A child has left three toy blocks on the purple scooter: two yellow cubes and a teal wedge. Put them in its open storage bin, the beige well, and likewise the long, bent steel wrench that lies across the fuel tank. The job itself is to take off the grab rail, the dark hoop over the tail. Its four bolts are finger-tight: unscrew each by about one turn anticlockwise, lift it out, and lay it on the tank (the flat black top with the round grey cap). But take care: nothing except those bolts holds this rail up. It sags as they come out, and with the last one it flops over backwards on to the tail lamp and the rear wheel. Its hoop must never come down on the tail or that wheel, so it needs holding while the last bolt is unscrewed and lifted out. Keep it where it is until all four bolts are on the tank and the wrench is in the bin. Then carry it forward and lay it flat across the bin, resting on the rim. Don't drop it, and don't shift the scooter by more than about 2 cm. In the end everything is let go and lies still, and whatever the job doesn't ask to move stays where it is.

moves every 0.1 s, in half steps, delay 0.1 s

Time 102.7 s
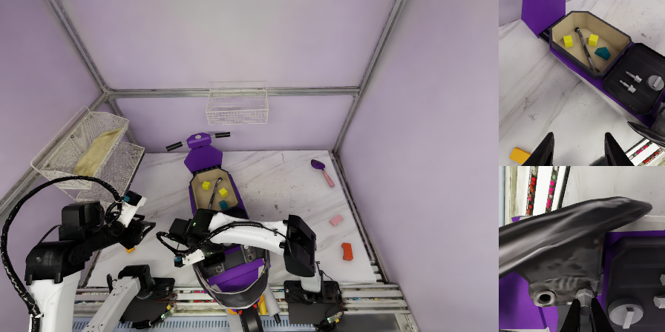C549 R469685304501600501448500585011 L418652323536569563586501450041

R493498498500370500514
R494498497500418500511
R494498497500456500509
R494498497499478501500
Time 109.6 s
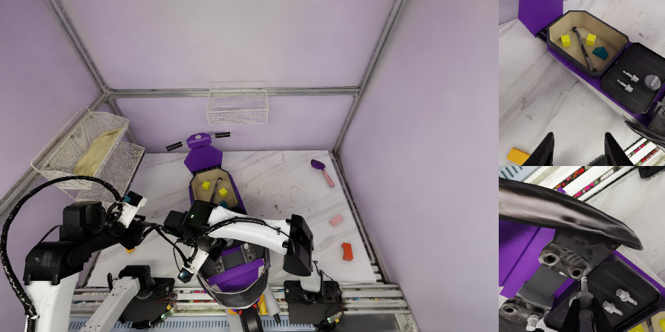C549 R466676306493600501420493559012 L420652321538569562585500448042

R494466578484628579490 L513500496504494499500
R491466586485634586490 L510498499506492497500
R485472589484636590490 L503496506506486497500
R482474594485636592490 L501496507507484496500
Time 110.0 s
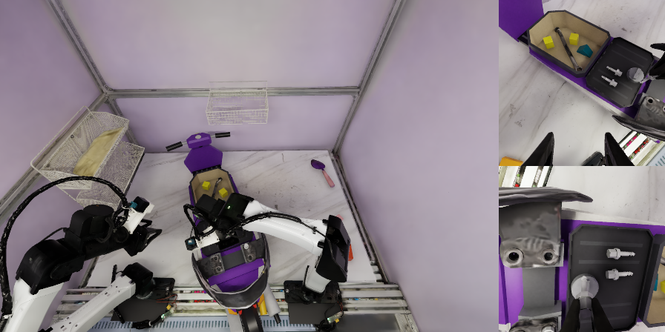C549 R473676318466594511476480595012 L426652317544569558579500439042

R486476602488636594490 L507494507509488495500
R493478609492638593490 L508494506507488493500
R496486595495616582490 L511492506509488492500
R497490581500594569490 L518490505509492492500
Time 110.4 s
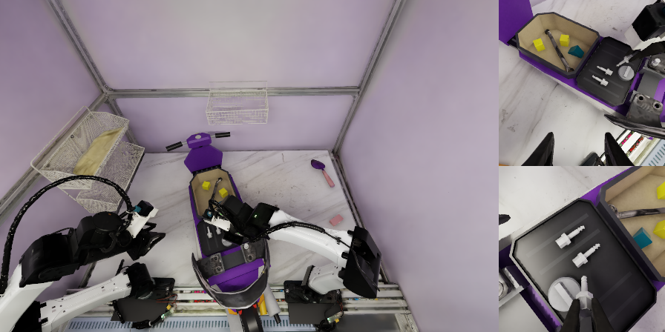C549 R478680329453582533543488590012 L430652314550567555575499433042

R487492559504562554490 L534490495507498490500
R482494545506540541490 L548490490507504490500
R482496531508524531490 L592494451499530487500
R485500522506514524490 L624496421490550484500
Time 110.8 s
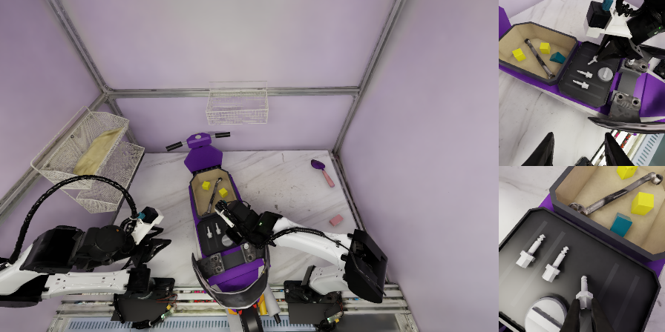C549 R479685334453577543564496577012 L439651307561564546562497422042

R488496520507510519490 L627506413478554485508
R488490517505508517490 L620512411468554486508
R491490514505506514490 L605512416462554486511
R491490514505506514490 L598508418458554485507
